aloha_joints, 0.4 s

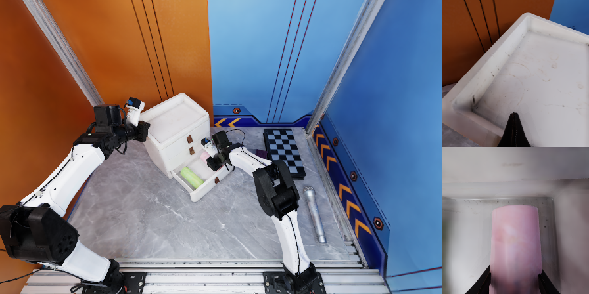R joints 28 131 101 -27 -10 -14, 481 -17 44, 38 40 -83, 71 -70 -1, 41. L joints -4 96 88 -24 13 9, 492 232 281, 82 -28 -50, -33 -94 -1, 0. Camera -58 -63 795, 65 0 -76, 0 -100 -1
[-0.063, 1.667, 1.538, -0.420, 0.234, 0.165, 0.00, 0.494, 2.283, 1.760, -0.478, -0.183, -0.253, 0.44]

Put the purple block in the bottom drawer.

[-0.062, 1.680, 1.534, -0.456, 0.230, 0.169, 0.00, 0.485, 2.228, 1.874, -0.692, -0.140, -0.203, 0.58]
